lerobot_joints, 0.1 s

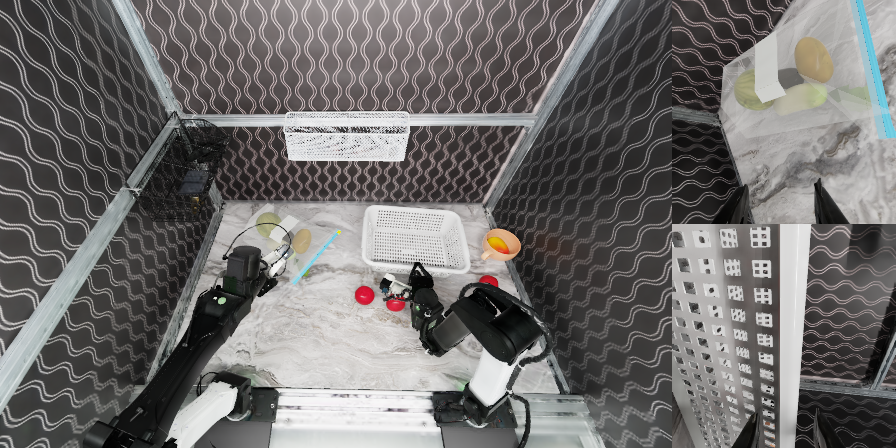R joints 32 105 18 78 38 -86, 365 -199 106, 99 -11 -13, 13 0 99, 33. L joints -15 55 45 -27 -12 42, 311 255 219, 81 0 -59, -46 -63 -63, 40. Camera -97 38 884, 64 2 -77, 2 -100 -1
{"right_j1.pos": 31.7, "right_j2.pos": 105.0, "right_j3.pos": 17.9, "right_j4.pos": 78.0, "right_j5.pos": 37.7, "right_j6.pos": -85.9, "right_grip.pos": 35, "left_j1.pos": -15.1, "left_j2.pos": 55.2, "left_j3.pos": 45.5, "left_j4.pos": -27.0, "left_j5.pos": -11.8, "left_j6.pos": 41.5, "left_grip.pos": 43}

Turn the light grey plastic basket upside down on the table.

{"right_j1.pos": 30.9, "right_j2.pos": 106.0, "right_j3.pos": 19.2, "right_j4.pos": 79.3, "right_j5.pos": 36.0, "right_j6.pos": -86.4, "right_grip.pos": 30, "left_j1.pos": -15.1, "left_j2.pos": 55.2, "left_j3.pos": 45.5, "left_j4.pos": -27.0, "left_j5.pos": -11.8, "left_j6.pos": 41.5, "left_grip.pos": 43}
